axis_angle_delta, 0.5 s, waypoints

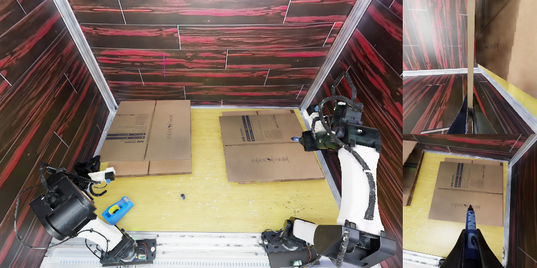R 276 -357 290, 57 6 -82, 9 -100 0, 18. L 339 458 137, 96 -23 -14, -14 2 -99, 5. Camera -120 35 874, 61 -3 -79, -6 -100 -1

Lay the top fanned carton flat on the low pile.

right position: 0.0 0.0 0.0; rotation: -0.66 0.68 0.31 0.1; gripper: 0.0
left position: -0.6 -0.1 -5.5; rotation: -0.22 0.91 0.35 4.0; gripper: 0.3
